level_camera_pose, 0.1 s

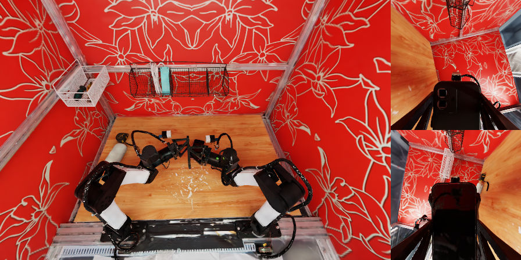R -19 653 423, -94 -9 33, 0 97 24, 74. L -42 642 463, 86 -13 49, 0 -97 -26, 74. Camera 866, 0 76 65, 100 0 0
R495663356406491533500597524074 L490661366586487549500403474074

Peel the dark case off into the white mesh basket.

R495663356406491533500597525093 L490661365587488548502403474033
